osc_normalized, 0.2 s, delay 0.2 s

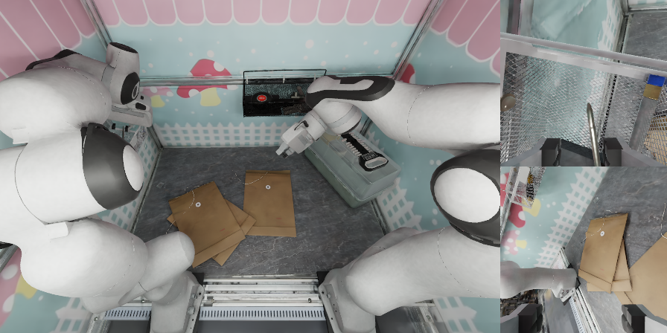R 378 -80 339, -37 71 -60, 50 -40 -77, 61. L 460 510 397, -15 42 -89, 18 -88 -44, 31. Camera -127 37 887, 63 0 -78, 0 -100 -1

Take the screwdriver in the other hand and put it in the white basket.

[0.000, 0.000, 0.000, 0.000, 0.000, 0.000, -0.59, 0.018, -0.055, 0.121, -0.001, -0.006, 0.002, 0.21]
